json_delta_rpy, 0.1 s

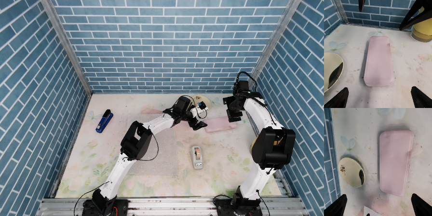R 452 -330 153, 42 -1 -91, -90 -16 -41, 93. L 435 -189 110, 18 -87 -45, -98 -21 3, 93. Camera -131 50 887, 64 0 -77, 0 -100 0

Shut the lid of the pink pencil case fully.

{"right": {"grip": 1.00}, "left": {"position": {"x": 0.2, "y": -0.2, "z": 0.4}}}
